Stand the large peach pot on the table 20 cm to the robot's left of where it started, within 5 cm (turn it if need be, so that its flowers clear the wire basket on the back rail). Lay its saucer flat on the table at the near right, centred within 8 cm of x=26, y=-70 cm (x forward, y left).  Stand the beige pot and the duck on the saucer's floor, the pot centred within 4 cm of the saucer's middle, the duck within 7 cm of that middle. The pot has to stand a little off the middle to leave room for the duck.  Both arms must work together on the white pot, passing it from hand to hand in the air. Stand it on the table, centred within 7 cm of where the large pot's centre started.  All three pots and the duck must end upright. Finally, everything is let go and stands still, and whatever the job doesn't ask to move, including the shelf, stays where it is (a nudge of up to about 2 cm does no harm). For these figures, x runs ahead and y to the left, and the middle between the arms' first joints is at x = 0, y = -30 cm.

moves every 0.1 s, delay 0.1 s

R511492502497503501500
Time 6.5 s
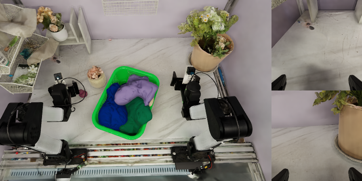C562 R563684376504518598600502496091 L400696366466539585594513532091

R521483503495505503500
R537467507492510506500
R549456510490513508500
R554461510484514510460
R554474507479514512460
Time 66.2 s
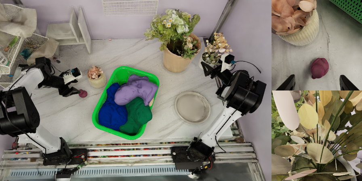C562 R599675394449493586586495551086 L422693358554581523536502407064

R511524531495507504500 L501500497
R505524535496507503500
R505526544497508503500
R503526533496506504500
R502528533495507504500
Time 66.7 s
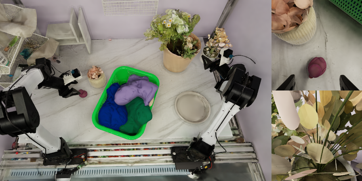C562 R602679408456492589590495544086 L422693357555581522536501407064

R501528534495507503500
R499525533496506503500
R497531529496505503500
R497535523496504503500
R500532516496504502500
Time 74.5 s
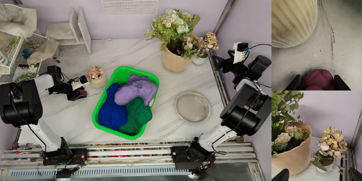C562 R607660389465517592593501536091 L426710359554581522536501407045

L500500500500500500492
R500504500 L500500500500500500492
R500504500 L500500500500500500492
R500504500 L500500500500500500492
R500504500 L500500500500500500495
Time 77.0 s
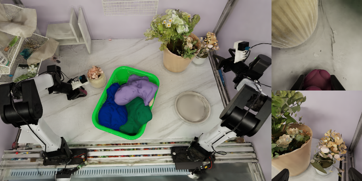C562 R607659389464517592593501536091 L426709359555581521536500407037

L504468495
L509463494
L520452492
L529445490
L537439487
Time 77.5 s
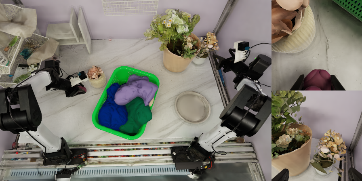C562 R607659389464517592593501536091 L430696359554581522534503406037

L539437486
L540438484497497499500
L541440484496496499500
L543444483496495500500
L544446482496495500500
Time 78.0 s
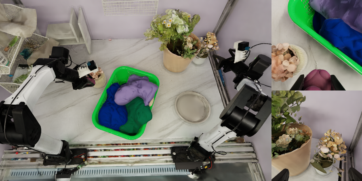C562 R607660389464517592593501536091 L447674356555580522532504405037

L547451481496495500500
L549454482497494500500
L544465483497494500500
L539474486498493500500
L533482490498493501500
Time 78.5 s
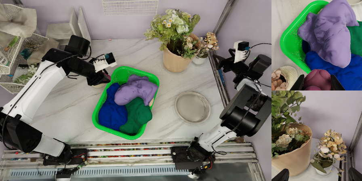C562 R607660389464517592593501536091 L470655350556580519530502405037

L522489496498493501500
L525491497499494501500
L529493496499494500500
L537491494500495500500
L530492496501496499500
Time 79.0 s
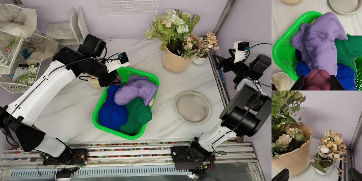C562 R607660389464517592593501536091 L484651344554582518532499405037

L530494499502495499500
L532496499502495499500
L540496500503496498500
L534495500504497498500
L533498502504496497500
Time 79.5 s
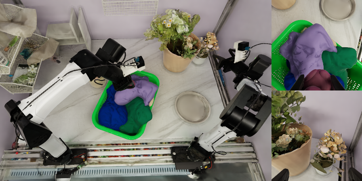C562 R607660389464517592593501536091 L497652340553583516532498405037

L535499503504495497500
L542501503504495497500
L535501503504496497500
L534504503504496496500
L535505504504496496500
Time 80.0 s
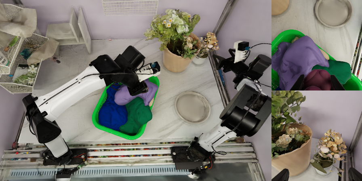C562 R607660389464517592593501536091 L510656337551584516533498406037

L542507504504496495500
L536504504504497496500
L535507503504497496500
L536506505505497495500
L542509504505497495500
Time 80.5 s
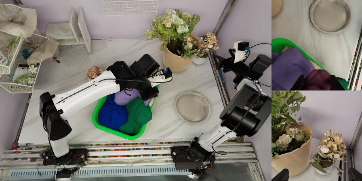C562 R607660389464517592593501536091 L522662335551584517533498406036

L535507503504497495500
L535510503504497495500
L535510505504497495500
L541512505504497494500
L535509504504497495500
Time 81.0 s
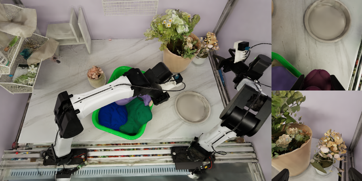C562 R607660389464517592593501536091 L536671333551584517533499406036

L534512503504497495500
L535512504504497495500
L541514504504497495500
L533512504503497495500
L532514503503498496500
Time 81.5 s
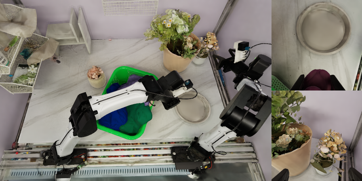C562 R607660389464517592593501536091 L548680331552584518534499406036

L529513504503497496500
L532511505504497495500
L527512503503498496500
L523510503503498496500
L520505505503498496500
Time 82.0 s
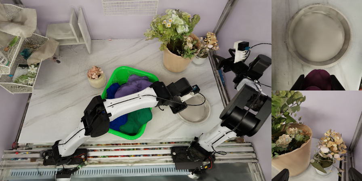C562 R607660389464517592593501536091 L556688330551584518534499406036

L518502506503498496500
L517500505503498496500
L513502504503498497500
L511503503503498498500
L511504503502498498500
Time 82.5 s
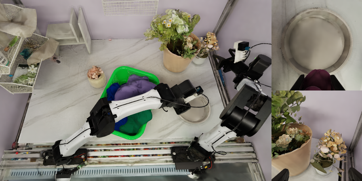C562 R607660389464517592593501536091 L560690331553583518534499406036

L512504503502498498500
L509503503502498498500
L506502503502498499500
L504500503502498499500
L504499504502498498500
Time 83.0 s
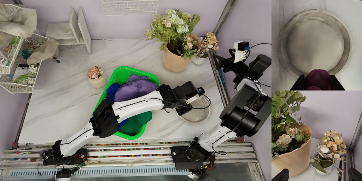C562 R607660389464517592593501536091 L563691330553582519534499406036

L503500504502498499500
L503500503
L503500503
L503499502
L504498502
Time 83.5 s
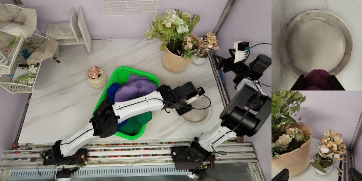C562 R607660389464517592593501536091 L563692331553583520536500407036

L503497502
L503498501
hold
hold
hold
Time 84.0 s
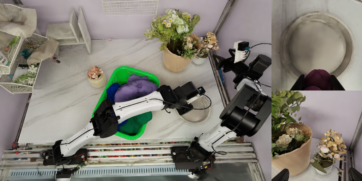C562 R607660389464517592593501536091 L563691331554582521536501407036

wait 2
L502509501
L505517502
L507526503
L507531503
L505522503
L504518503
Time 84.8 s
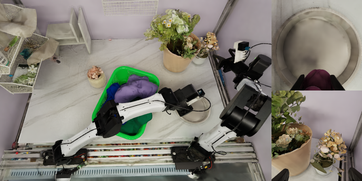C562 R607660389464517592593501536091 L566700332553582521536501407036

L504515502
L503513502
L500517501
L499518501
L498517500
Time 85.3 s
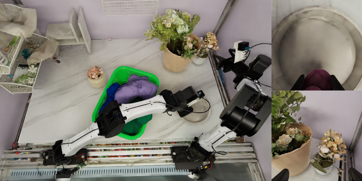C562 R607660389464517592593501536091 L568703333555581522536501407036

L497517500
L496518500
L496516500
L496515500
L496515499
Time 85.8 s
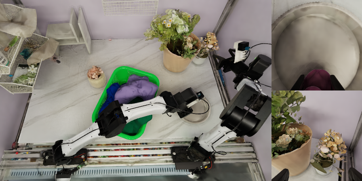C562 R607660389464517592593501536091 L568706333555581522536501407036

L496514499
L495512499
L495510499
L495510499
L495508500
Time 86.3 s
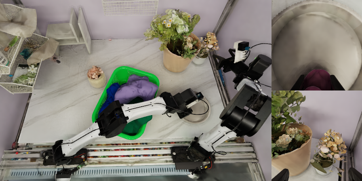C562 R607660389464517592593501536091 L568708333555580522536501407036

L495508499
L496507499499501502523
L497504500500501501523
L498502500500501500513
L498501500
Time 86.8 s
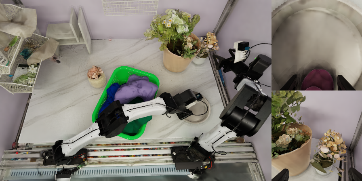C562 R607660389464517592593501536091 L567711333553582521536501407058

L500496501
L502493501
L502493500
L502493500
L502493500
L501493501
L501494501
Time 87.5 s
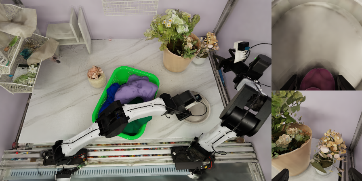C562 R607660389464517592593501536091 L567711333554582521535501407058

L501494500
L501494500
L501494500
L501494500
L501495500
L501495500
L501495500
L501495500
L500497500
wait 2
L500502500
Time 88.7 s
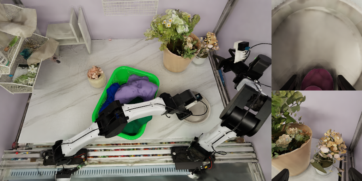C562 R607660389464517592593501536091 L567709333554581521535501406058

L499503500
L499503500
L499503500
L500503499
L500502500
L500502500
L499502500
L499491499
L498481499
L497474499
L498467500
L496463501
L492464503500499499500
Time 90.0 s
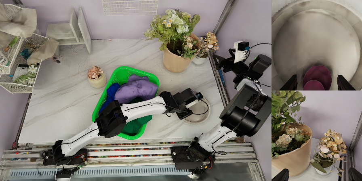C562 R607660389464517592593501536091 L567705332554582521535501406058

L484461505501498499500
L477458509501497498500
L464452515502496497533
L458446520503495496534
L454445524504495494518
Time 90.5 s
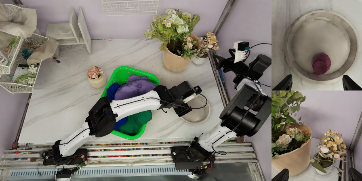C562 R607660389464517592593501536091 L556689335554581524539501408090

L455444525505495493500
L458457521504496493500
L462469518504496494500
L465479515503497495500
L477488511503498496500
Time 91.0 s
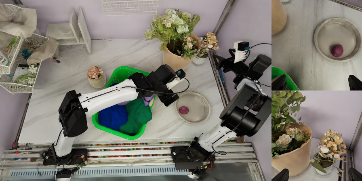C562 R607660389464517592593501536091 L538671342558575531546502411090

L477487512503498495500
L473486513504498494500
L465484515504497494500
L474483514504497494500
L475481514504497493500
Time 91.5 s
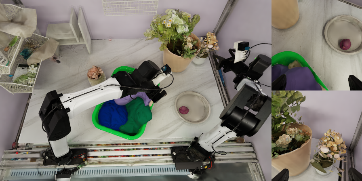C562 R607660389464517592593501536091 L526667346559572535550501413090

L474485513504498493500
L465490513503497494500
L473490513503497495500
L474488513504498494500
L473489512505498494500
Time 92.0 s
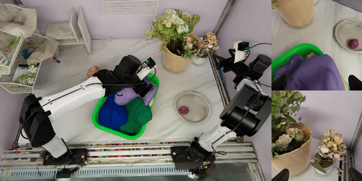C562 R607660389464517592593501536091 L512662351562567541555501417090

L465493512504498494500
L473492513504498495500
L474491513505498494500
L473492512505498494500
L465496511504498494500
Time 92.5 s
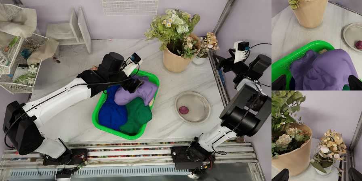C562 R607660389464517592593501536091 L499660355563561547559500420090

L472494512504498495500
L473494511505498494500
L472498510505499494500
L465502510505499494500
L473499511505499495500
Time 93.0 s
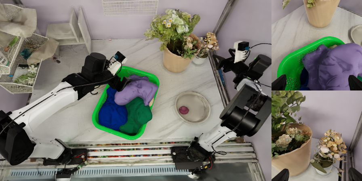C562 R607660389464517592593501536091 L482660359563556554565499424090

L475498509506499495500
L474501509506499494500
L466505508506499494500
L473502509506499495500
L476503508507500495500
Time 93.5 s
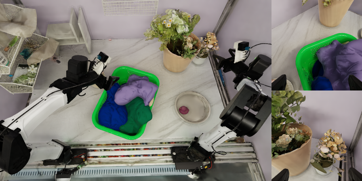C562 R607660389464517592593501536091 L467662362562550560570498429090

L474505507508500495500
L467510507507499494500
L474506507506499496500
L477505507508500495500
L476507506509500495500
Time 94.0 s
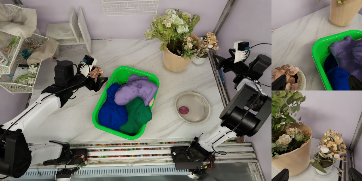C562 R607660389464517592593501536091 L456667364562544565573497432090

L468514506509499495500
L476509506507500497500
L479508505508501497500
L481511505508501497500
L479520503506501497500
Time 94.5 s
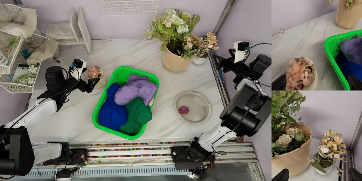C562 R607660389464517592593501536091 L443671365560535571577499436090

L481519504505500498500
L486512504505501498500
L490508503506502498500
L491508503505502499500
L493510502503501499500
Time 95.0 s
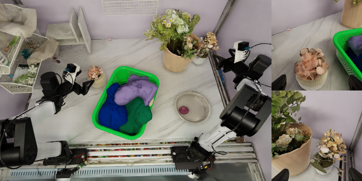C562 R607660389464517592593501536091 L436677366559531574578499438090

L494509502
L495509501
L494511501501501499500
L494512500
L496512500
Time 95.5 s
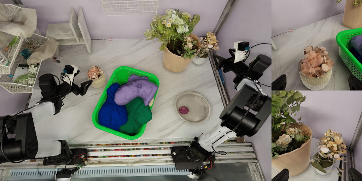C562 R607660389464517592593501536091 L434678367559529575579500438090

L498508500
L500507500
L500507500
L500508500
L499508499
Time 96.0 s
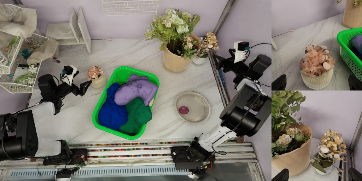C562 R607660389464517592593501536091 L433679367560528575578501438090

L499507499
L500504499
hold
hold
hold
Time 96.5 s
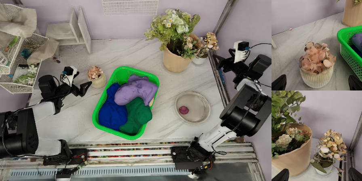C562 R607660389464517592593501536091 L433681366560528575578500437090

hold
L505504507
L509508513
L513511521
L515506527
L513499531504497500500
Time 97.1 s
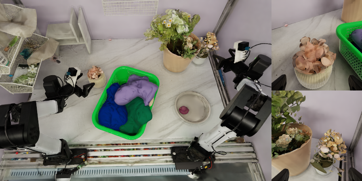C562 R607660389464517592593501536091 L437687369563531571576497435090

L510495529505496500500
L507495525505495500500
L506494522504495500500
L505494520503496500500
L504494518503496500500
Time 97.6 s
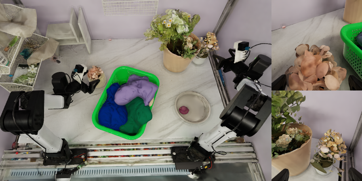C562 R607660389464517592593501536091 L441689376562530573576499435090

L503495517502496500500
L502495514502497499500
L502495514502497499500
L503495514502497499500
L504495513501497499500
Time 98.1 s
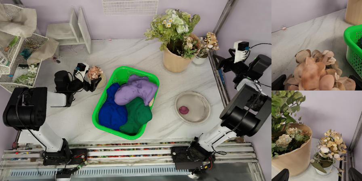C562 R607660389464517592593501536091 L443690378561529573577500436090

L502495511501497500500
L500494510501497500500
L499494509501497500500
L499495508
L499495508
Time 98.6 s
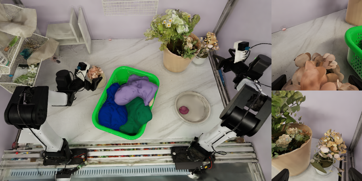C562 R607660389464517592593501536091 L443690380561529574577500436090

L500496506
L500498504500499499494
L500501501499499499494
L500501500499500500488
L500500500500500500488
